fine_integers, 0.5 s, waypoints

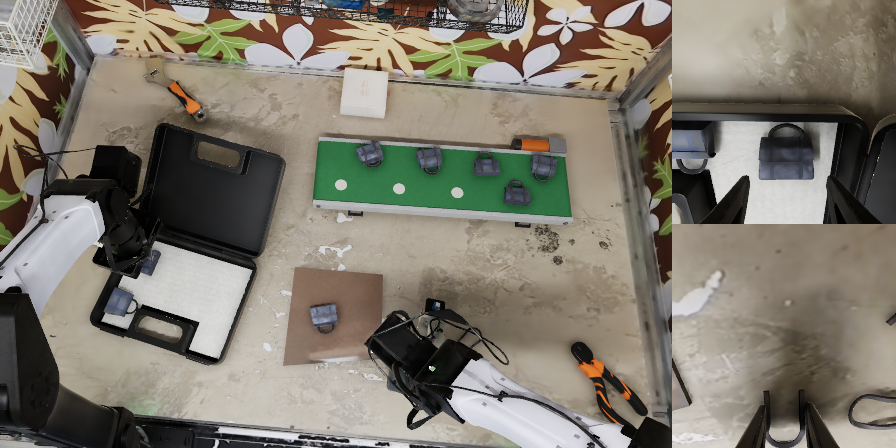R 152 -142 14, 14 -3 -99, -14 -99 1, 28. L 302 342 54, 1 9 -100, 98 -20 -1, 55. Camera 62 -3 875, 37 2 -93, 8 -100 1
15169,-14197,1395,31020,-2166,2214,2768,30237,34174,5426,-23880,-19398,-1069,5452

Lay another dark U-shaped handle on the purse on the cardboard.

15387,-13631,3972,31040,-1911,2282,1836,30233,34174,5424,-23876,-19389,-1049,5376
